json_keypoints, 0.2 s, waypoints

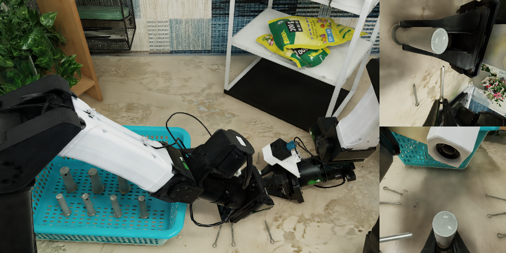R 244 -125 22, -5 94 -35, 100 6 1, 19. L 168 -133 68, 18 -74 -65, 13 -64 76, 7. Camera -244 0 713, 69 2 -72, 2 -100 -2
{"right": {"points": [250.3, -237.7, 63.7, 225.0, -126.4, 21.8, 264.0, -124.2, 22.2]}, "left": {"points": [146.9, -44.3, 146.4, 169.9, -141.3, 78.3, 166.5, -124.0, 57.9]}}

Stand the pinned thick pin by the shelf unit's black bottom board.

{"right": {"points": [251.6, -237.4, 64.9, 235.4, -126.0, 22.0, 255.3, -124.9, 22.0]}, "left": {"points": [154.5, -38.1, 144.3, 177.4, -132.9, 73.6, 174.9, -120.1, 58.5]}}
